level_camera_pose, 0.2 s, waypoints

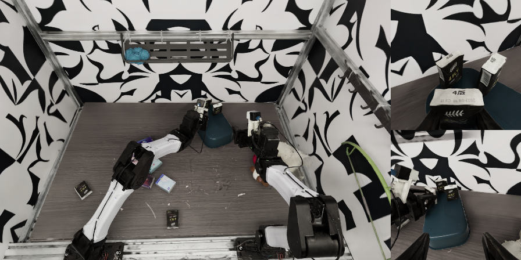R 208 678 540, -29 28 92, 96 7 28, 62. L 52 774 698, 36 27 89, 92 3 -38, 37. Camera 879, 2 79 61, 100 -2 0
R552670385471528592596507528062 L513693425536527589592503462037

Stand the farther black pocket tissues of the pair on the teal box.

R552671383470530590595507529062 L514689426536518592593500464031
